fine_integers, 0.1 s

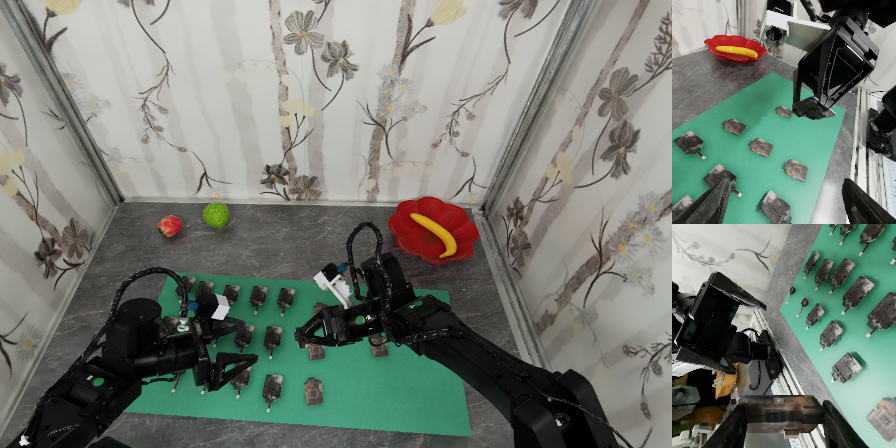R 225 -4 202, -10 90 -43, 44 -35 -83, 51. L 204 111 207, 38 -86 -34, -85 -46 24, 83. Camera -99 -41 874, 67 -1 -74, 3 -100 4
22532,-416,20225,-19508,-5200,-1930,5134,20407,11122,20723,18828,-9140,11204,8287

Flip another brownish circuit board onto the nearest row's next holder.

21679,1484,25114,-17208,-4233,-1441,4044,20123,8759,24478,15679,-10892,13430,8284
